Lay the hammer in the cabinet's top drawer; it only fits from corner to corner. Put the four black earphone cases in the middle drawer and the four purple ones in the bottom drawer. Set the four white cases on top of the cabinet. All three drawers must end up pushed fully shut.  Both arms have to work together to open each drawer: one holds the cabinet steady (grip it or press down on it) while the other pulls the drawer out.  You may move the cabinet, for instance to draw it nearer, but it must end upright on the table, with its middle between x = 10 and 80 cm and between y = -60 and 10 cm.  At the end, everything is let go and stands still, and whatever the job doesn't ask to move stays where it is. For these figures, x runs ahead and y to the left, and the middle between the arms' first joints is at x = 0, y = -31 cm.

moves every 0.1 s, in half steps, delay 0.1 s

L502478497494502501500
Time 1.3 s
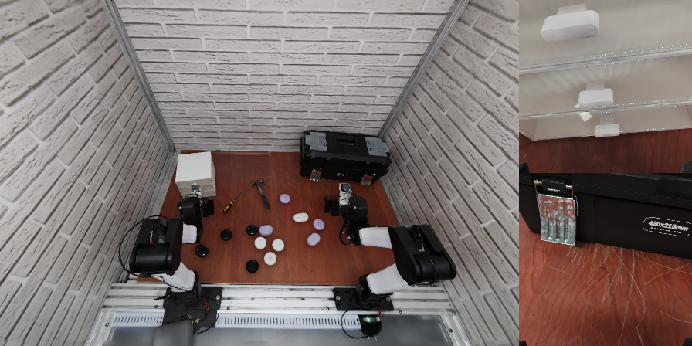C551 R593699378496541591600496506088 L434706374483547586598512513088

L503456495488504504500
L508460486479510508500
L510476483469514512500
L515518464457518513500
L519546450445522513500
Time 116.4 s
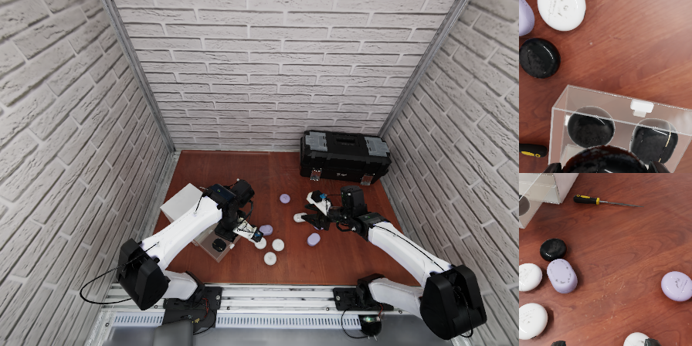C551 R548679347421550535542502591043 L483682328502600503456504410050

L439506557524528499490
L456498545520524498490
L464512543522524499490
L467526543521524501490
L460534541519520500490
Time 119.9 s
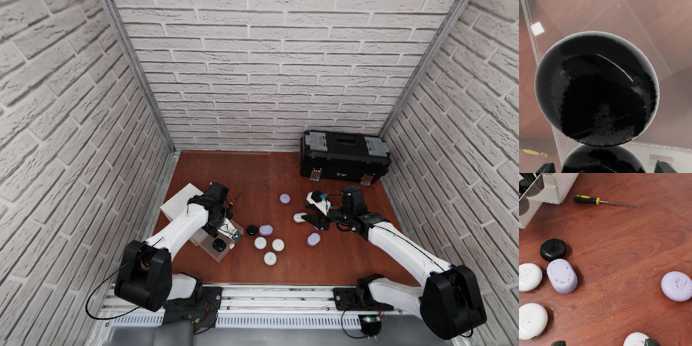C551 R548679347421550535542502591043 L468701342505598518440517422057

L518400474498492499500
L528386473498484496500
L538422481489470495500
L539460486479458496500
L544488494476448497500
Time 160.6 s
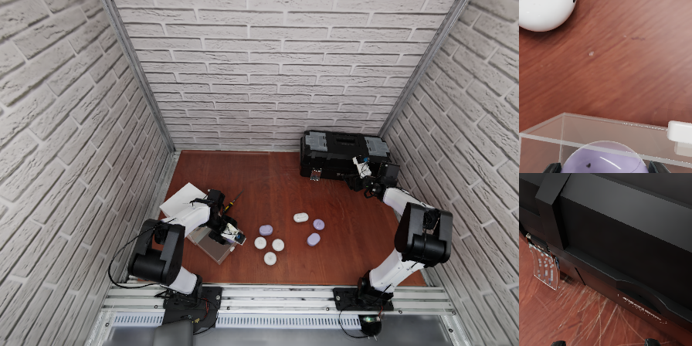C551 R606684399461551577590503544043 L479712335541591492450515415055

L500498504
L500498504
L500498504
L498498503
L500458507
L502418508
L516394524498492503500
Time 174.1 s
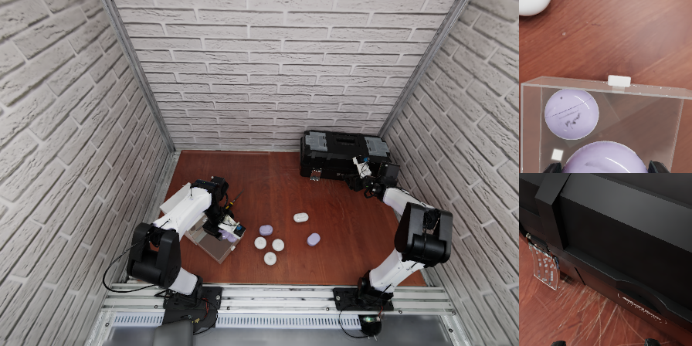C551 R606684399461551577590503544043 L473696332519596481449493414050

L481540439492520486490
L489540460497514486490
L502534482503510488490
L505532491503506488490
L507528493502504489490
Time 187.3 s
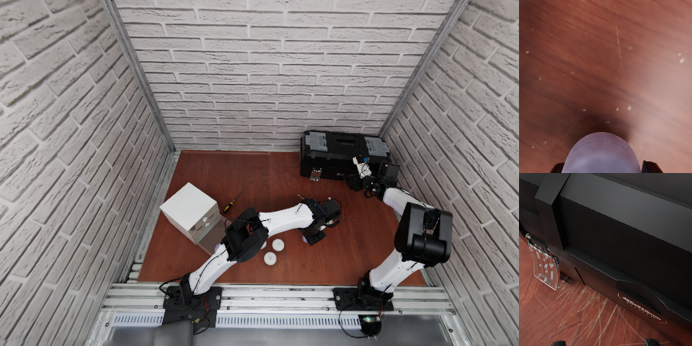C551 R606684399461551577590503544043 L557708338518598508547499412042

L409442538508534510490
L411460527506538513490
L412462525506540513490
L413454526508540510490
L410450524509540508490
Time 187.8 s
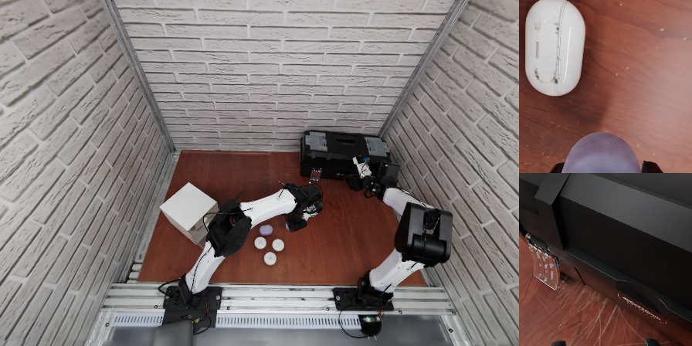C551 R606684399461551577590503544043 L540702347512599507532503405042

L409448522507540507490
L409452519506540509490
L408456516506540509490
L405462510505542510490
L405462505504542509490
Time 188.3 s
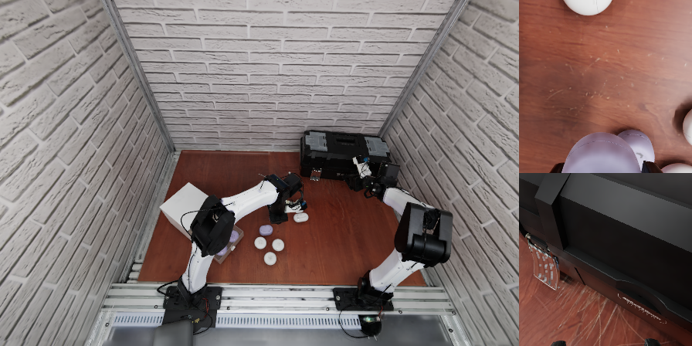C551 R606684399461551577590503544043 L523698352508599506513505401042

L406462501504544509490
L404464495501544510490
L404466492501544510490
L405470486501544510490
L404472481499544509490
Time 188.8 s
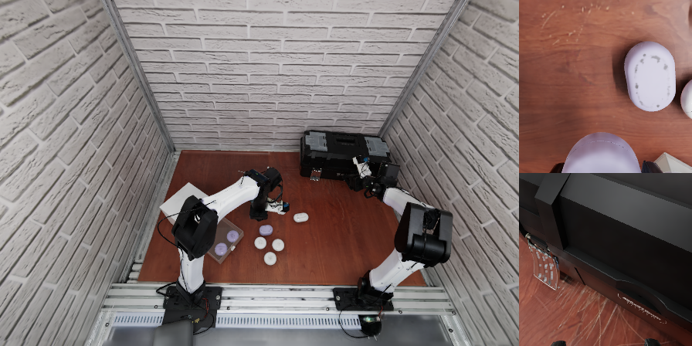C551 R606684399461551577590503544043 L505695353503600504492505400042

L409474477499544509490
L409476472498544508490
L409478468495546509490
L413480465495544509490
L416486460493544507490
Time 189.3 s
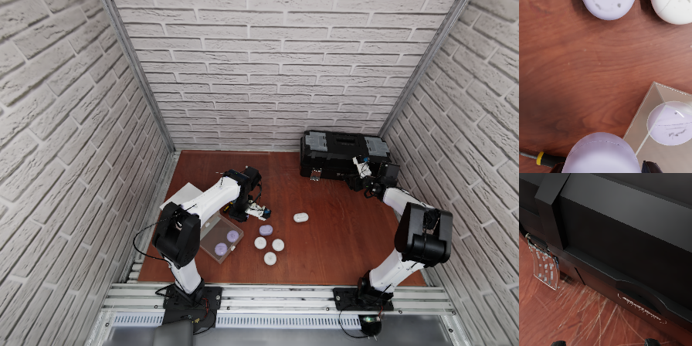C551 R606684399461551577590503544043 L487694350499600501471501404042

L415492455493546507490
L422494455491542506490
L435518465494538506490
L447536475495532504490
L462544481496526502490
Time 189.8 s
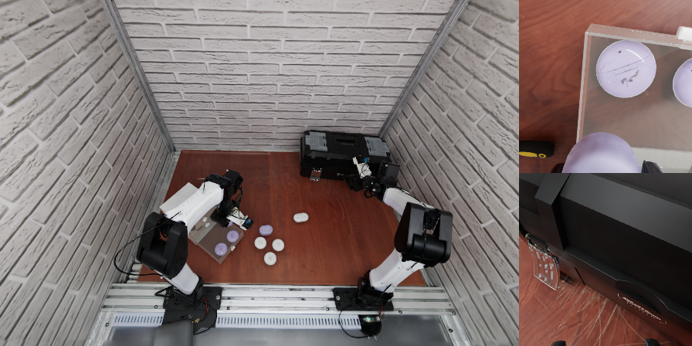C551 R606684399461551577590503544043 L473697344496600497453495412042

L476540497503518499490
L488532509507512497490
L491528511507508497490
L492524509506506499490
L494522506503506499490
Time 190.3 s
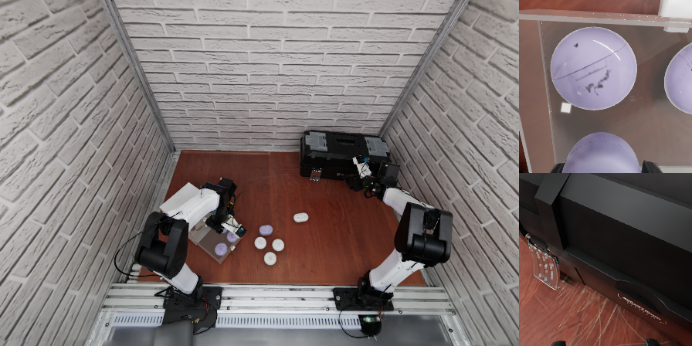C551 R606684399461551577590503544043 L468706342495600496447494416042

L493522503
L493520500
L493518500
L494516499
L492516498
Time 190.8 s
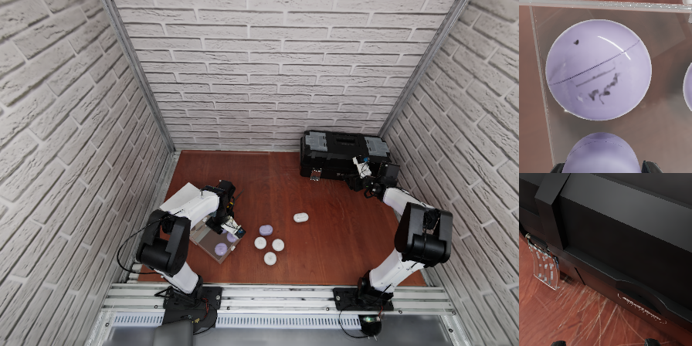C551 R606684399461551577590503544043 L467710344496600497446495416042

L493512496
L493506496
L496502495
L496500495
L495500492
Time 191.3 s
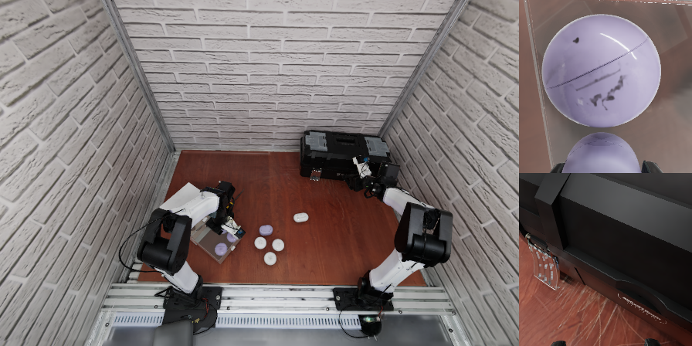C551 R606684399461551577590503544043 L467711344496600498446496416042

L495500492
L495500492
L495500492
L495500492
L498500492
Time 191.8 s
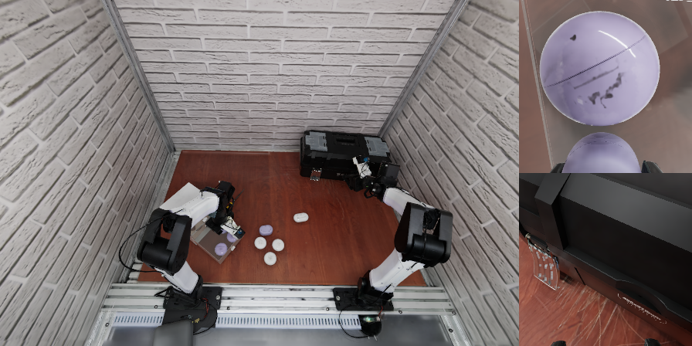C551 R606684399461551577590503544043 L467711344496600498445496417042

L497500493
L500500496
hold
hold
hold
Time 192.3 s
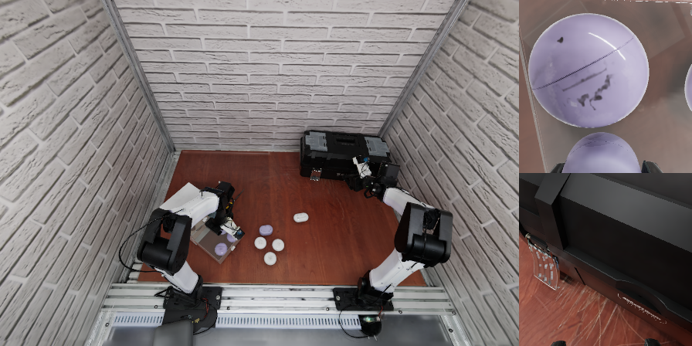C551 R606684399461551577590503544043 L466712343495600497444494417042

hold
L500498500500500500514
L500500500500500500508
L500500500500500500507
hold
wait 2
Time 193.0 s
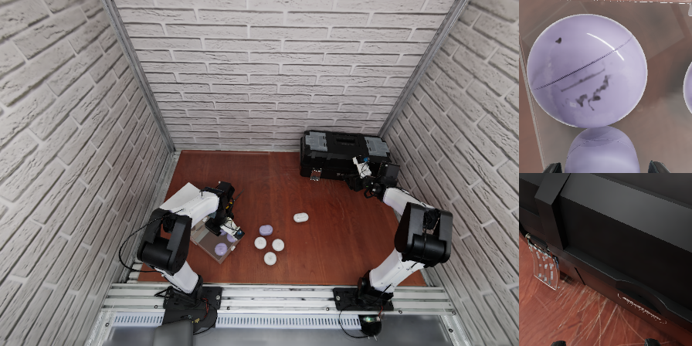C551 R606684399461551577590503544043 L466712343495600496444494417050

hold
L502464492
L505430484
L513396482503496499500
L523372486507492497500
L539402494504478498500
L549440497498466499500
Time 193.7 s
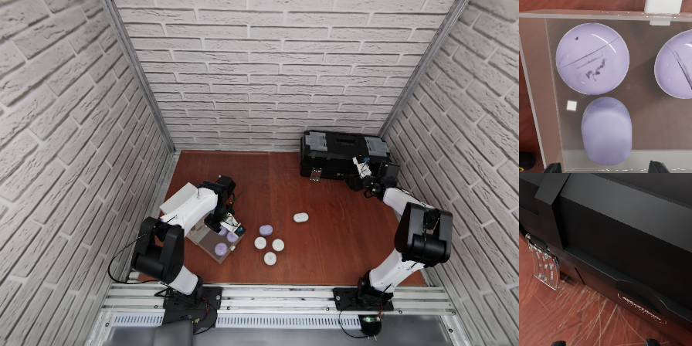C551 R606684399461551577590503544043 L469698342496600498445496416050

L562478506497454498500
L572496514497448498500
L579502520500442496500
L586502525503440495500
L590502522504438493500
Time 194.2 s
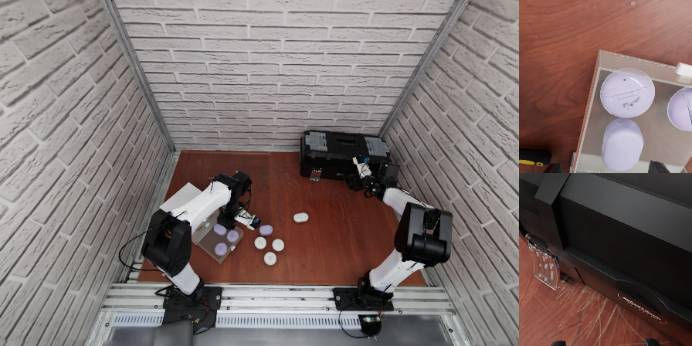C551 R606684399461551577590503544043 L481695343495600496466494406050

L592506522505438491500
L596508517505438491500
L600510517505438491500
L599510514506442490500
L591508512506446490500
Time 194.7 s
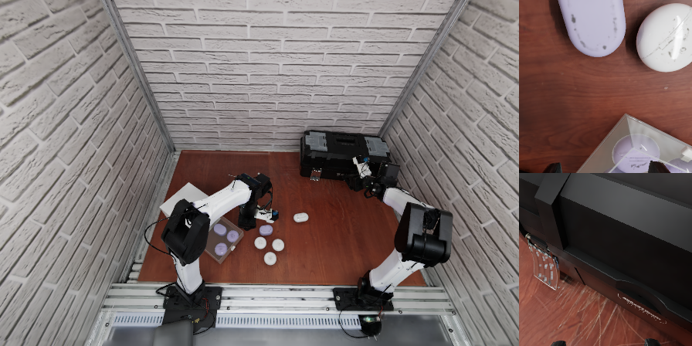C551 R606684399461551577590503544043 L496698345495600495498495400050

L578506510506454490500
L557500514506466490500
L551500513506472490500
L548500510505476491500
L550502510505478491500
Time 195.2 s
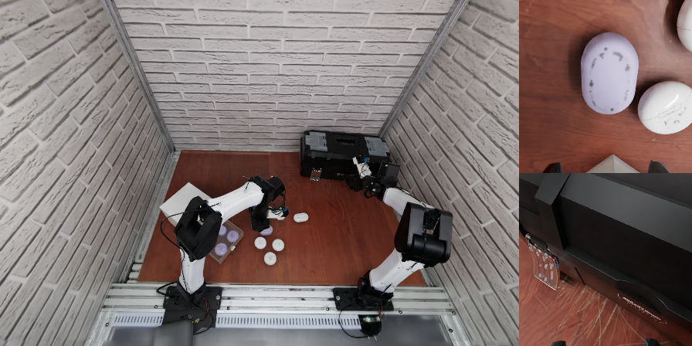C551 R606684399461551577590503544043 L505700344496600495519496402050

L549502509505482491500
L543502510505484491500
L542500512505484491500
L542498512505486491500
L542500512505486491500
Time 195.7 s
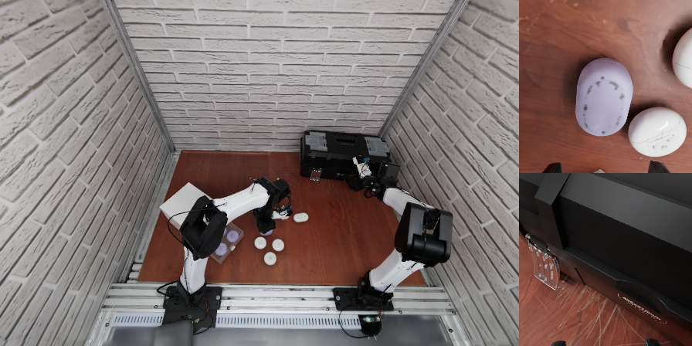C551 R606684399461551577590503544043 L509702343496600495528496404050

L538498511505490491500
L532498513505492491500
L528496512505494491500
L527494514505496491500
L525494513505498491500
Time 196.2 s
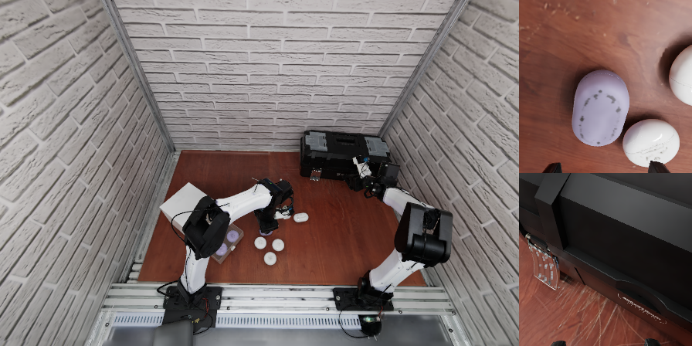C551 R606684399461551577590503544043 L511702343496600495533497406050

L525494513505498491500
L521496511504500493500
L515500507
L507500504
hold
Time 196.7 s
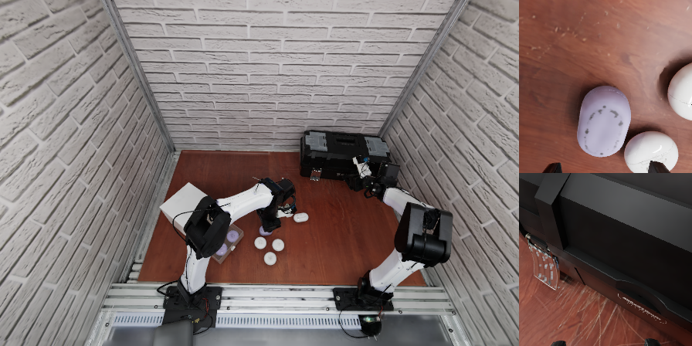C551 R606684399461551577590503544043 L514702344500600497533498406050

hold
hold
L499522502500500500517
L501540503500500500517
L497546501500500500509
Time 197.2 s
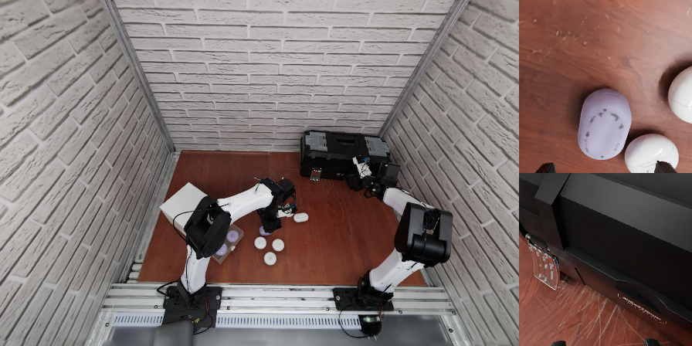C551 R606684399461551577590503544043 L514702345500600498533498406057

L493552496
L491548495
L494542499
L494538499
L492534498
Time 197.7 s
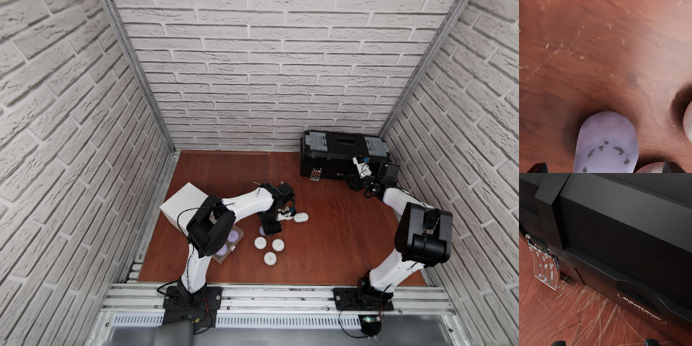C551 R606684399461551577590503544043 L515709345501600498533498406066

L490532496
L490530494
L488532493
L488528493
L488522493
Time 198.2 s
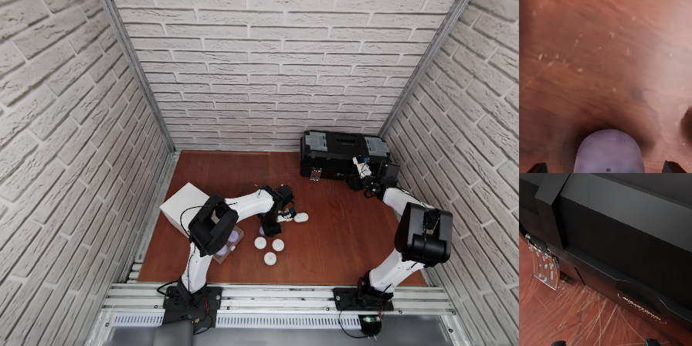C551 R606684399461551577590503544043 L516713345502600499533498406066

L487516494
L486514492
L485514491495498504500
L488512493
L493506496
